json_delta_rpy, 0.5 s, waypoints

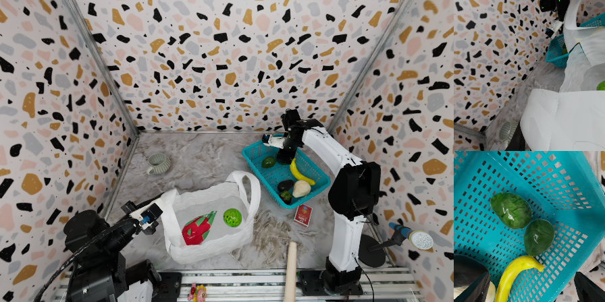R 480 -217 141, 34 -4 -94, 86 -38 33, 89. L 185 235 302, 82 -54 -17, -53 -61 -59, 7. Camera -54 60 794, 64 -2 -77, -1 -100 1

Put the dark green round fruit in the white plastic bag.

{"right": {"position": {"x": 14.6, "y": -18.6, "z": -15.6}, "rotation": {"roll": -1.4, "pitch": -0.8, "yaw": 1.9}, "grip": 0.86}, "left": {"position": {"x": -0.1, "y": 0.0, "z": 0.0}, "grip": 0.00}}
